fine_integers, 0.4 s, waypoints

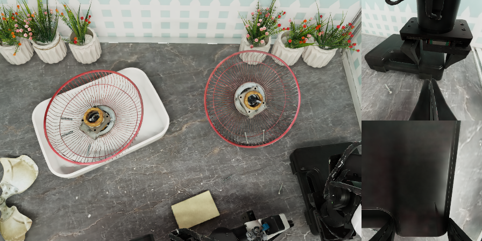R 191 -361 57, 1 -14 -99, -99 -10 0, 65. L 175 -258 101, 27 -96 -3, -96 -27 -1, 0. Camera 72 1 867, 43 -3 -90, -2 -100 2
19136,-36073,5686,22576,-20398,1504,6468,17453,-25770,10094,14254,-10979,14013,0

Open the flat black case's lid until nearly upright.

19115,-37073,9686,23990,-21751,-1830,5330,17453,-25771,10196,14268,-10983,14034,0
